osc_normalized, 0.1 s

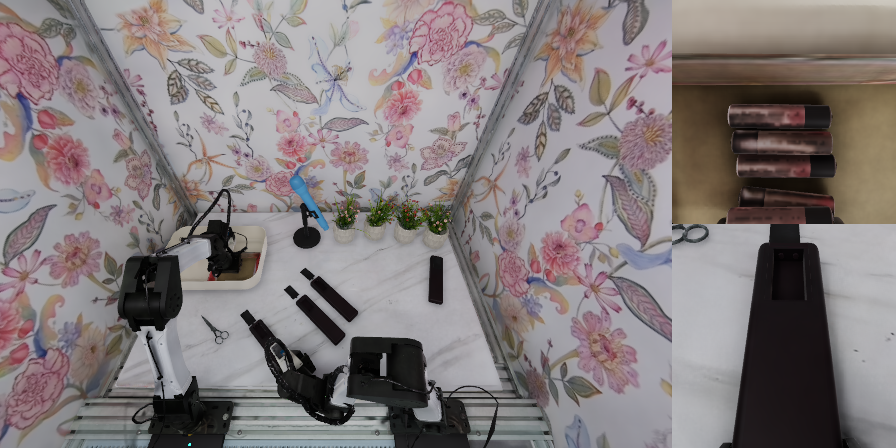R 139 88 17, 62 61 -50, 70 -72 0, 47. L 447 315 30, 28 1 -96, 3 -100 0, 44. Camera -112 -68 870, 68 0 -73, 0 -100 0

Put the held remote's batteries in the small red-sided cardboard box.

[0.000, 0.000, 0.000, 0.000, 0.000, 0.000, 0.98, 0.000, 0.003, -0.001, 0.000, 0.000, 0.000, 0.20]
